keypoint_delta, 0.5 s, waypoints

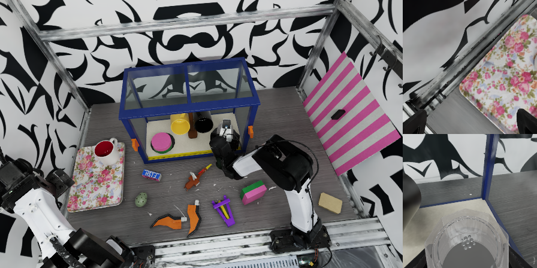R 82 808 552, 11 28 95, 99 -1 -11, 74. L -515 708 249, -38 87 31, 63 0 78, 94. Camera 889, -2 83 56, 100 3 0

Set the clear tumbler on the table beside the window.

R536430381536546477447509506 L500500500503500503497500496
